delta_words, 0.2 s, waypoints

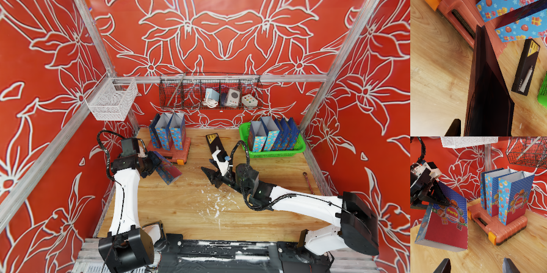R -3 605 392, -77 12 63, 64 8 77, 50. L -236 665 442, 21 79 57, 69 -53 49, 30. Camera 881, -2 74 67, 100 2 0

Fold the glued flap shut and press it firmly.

R right 3 down 2 away 2 cw 1 tipright 1 open 1 L left 26 up 11 tipaway 12 cw 4 tipleft 11 close 4
